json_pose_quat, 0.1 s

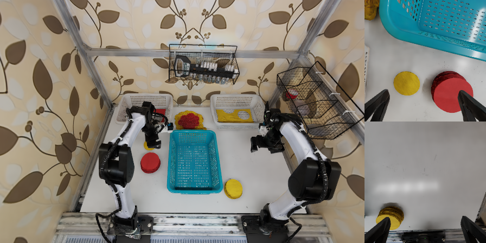R 300 -332 151, -1 0 -100, -7 -100 0, 93. L 384 203 132, 7 -26 -96, -98 -20 -2, 92. Camera -99 76 900, 62 -1 -79, -1 -100 0
{"right": {"position": [0.300, -0.332, 0.151], "rotation": [0.001, -0.999, 0.036, 0.006], "gripper": 0.093}, "left": {"position": [0.384, 0.203, 0.132], "rotation": [0.078, 0.768, -0.627, 0.108], "gripper": 0.092}}

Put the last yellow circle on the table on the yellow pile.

{"left": {"position": [0.400, 0.223, 0.109], "rotation": [0.097, 0.763, -0.631, 0.105], "gripper": 0.093}}
